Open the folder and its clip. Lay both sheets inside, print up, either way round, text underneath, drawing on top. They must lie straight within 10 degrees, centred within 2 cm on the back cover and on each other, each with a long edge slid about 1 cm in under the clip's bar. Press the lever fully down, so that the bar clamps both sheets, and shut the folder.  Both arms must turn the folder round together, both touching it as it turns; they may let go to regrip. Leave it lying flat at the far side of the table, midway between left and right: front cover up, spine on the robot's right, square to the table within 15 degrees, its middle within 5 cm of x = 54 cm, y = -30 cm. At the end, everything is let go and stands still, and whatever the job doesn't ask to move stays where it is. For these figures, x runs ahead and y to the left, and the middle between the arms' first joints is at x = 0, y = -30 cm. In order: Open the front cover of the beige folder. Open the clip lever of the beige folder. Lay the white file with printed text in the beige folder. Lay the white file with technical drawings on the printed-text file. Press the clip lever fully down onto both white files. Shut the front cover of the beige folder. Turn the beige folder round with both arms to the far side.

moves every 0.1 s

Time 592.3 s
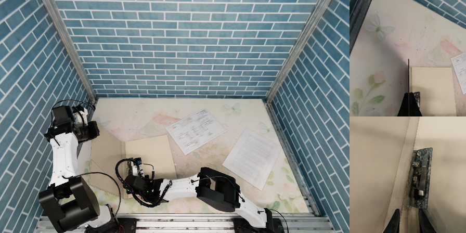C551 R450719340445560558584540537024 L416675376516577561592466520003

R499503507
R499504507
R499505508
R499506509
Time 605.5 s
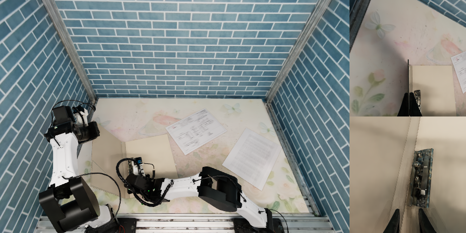C551 R451718340445560558583539539024 L416675375516578560592466521003

R496508509 L498498501
R496507509 L499498501
R496507509 L499498501
R496505507 L499498501
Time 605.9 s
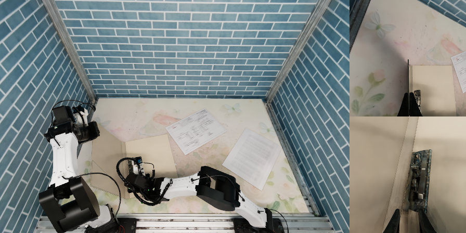C551 R450720342445560558584539538024 L416675375516578560592466520003

R496504505 L499498501
R497504504 L499498501
R497504504 L499498501
R497504504 L499498501
R497504504 L499498501
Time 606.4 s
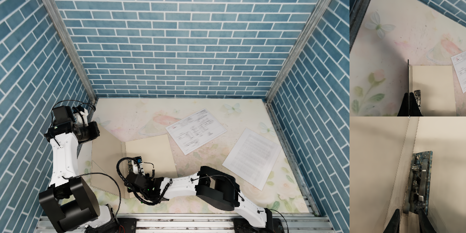C551 R450720343445559558583539539024 L416675375516578560592466520003

R498504503 L499498501
R500504502 L498498501
R501504501 L499498501
R502504500 L499498501
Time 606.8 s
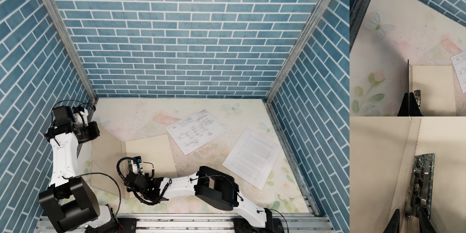C551 R449720343444558559583540539024 L416675375516578560592466520003

R502504500 L499498501
R502504500 L499498501
R502504500 L499498501
R502504500 L499498501
R503504500 L499498501
R503504500 L499498501
R502504499 L499498501
R502504499 L499498501
R502504500 L499498501
R502504500 L499498501
R502504500 L499498501
R502504500 L499498501
R502504500 L499498501
R502503500 L499498501
R502503499 L498498501
R502503499499500499476 L499498501
R502503500499500499476 L499498501
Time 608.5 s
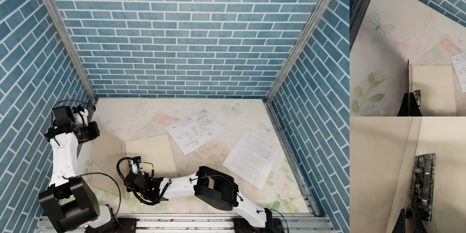C551 R449720343444558559583540539009 L416675375516578560592466520003

R502502499499500499491 L499498501
R503503500500500499493 L498498501
R503503500500500499493 L498498500
R503503500500500499493 L499498500
R503502500499500498493 L499498501
R503502500498500498493 L499498501
R502499500491500497493 L499498500
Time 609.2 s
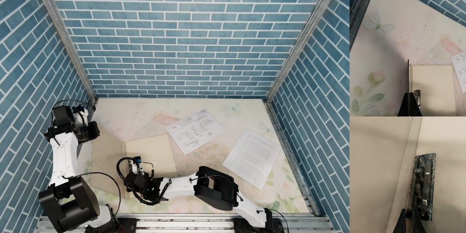C551 R449720343444558559583540539008 L416675375516578560592466521003

R501497500485500495493 L499498500
R499493501478500494493 L499498501
R500491501474500493493 L499499500
R500489502472500494493
